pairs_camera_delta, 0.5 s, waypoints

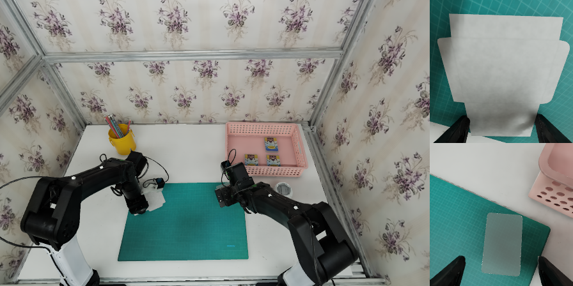R 54 184 917, -24 14 96, 91 -32 27, 79. L -293 235 933, 1 64 76, 47 67 -57, 68. Camera 881, 0 -64 -76

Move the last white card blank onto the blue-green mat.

R: position x=+0 y=+9 z=+16 rotation rx=+0.0 ry=+1.5 rz=+1.4 grip=+1 | L: position x=+0 y=-2 z=-5 rotation rx=-0.5 ry=+0.0 rz=+0.0 grip=-3
